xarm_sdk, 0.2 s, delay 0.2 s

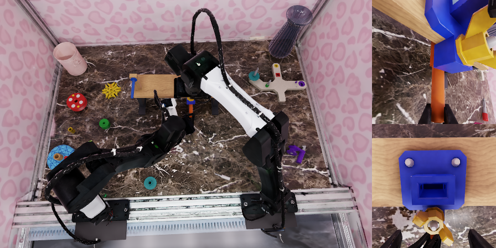R 384 -40 164, 25 0 -97, -5 -100 -1, 75. L 326 -34 87, 71 -51 -49, -3 -71 70, 13. Camera 5 -2 879, 34 -1 -94, -4 -100 0
right.set_servo_cartesian([384.3, -39.7, 164.0, -179.4, -14.6, -2.9])
right.set_gripper_position(693)
left.set_servo_cartesian([326.1, -33.6, 86.8, 124.7, -31.3, 34.4])
left.set_gripper_position(123)

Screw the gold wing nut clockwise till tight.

right.set_servo_cartesian([385.1, -34.5, 173.4, -178.6, -16.1, 20.5])
right.set_gripper_position(695)
left.set_gripper_position(0)
